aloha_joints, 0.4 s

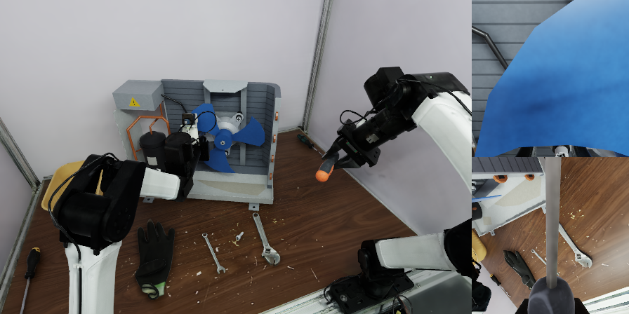R joints -13 57 76 -83 -26 47, 202 -273 277, 44 35 -83, -67 -49 -56, 25. L joints -34 119 73 48 -9 1, 515 -7 221, 91 -42 0, -42 -91 -1, 28. Camera -191 114 657, 76 -27 -59, -34 -94 0
[-0.585, 2.080, 1.272, 0.842, -0.164, 0.018, 0.31, -0.219, 1.002, 1.322, -1.444, -0.459, 0.821, 0.26]

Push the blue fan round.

[-0.594, 2.147, 1.255, 0.918, -0.171, 0.012, 0.32, -0.219, 1.002, 1.322, -1.444, -0.459, 0.821, 0.00]
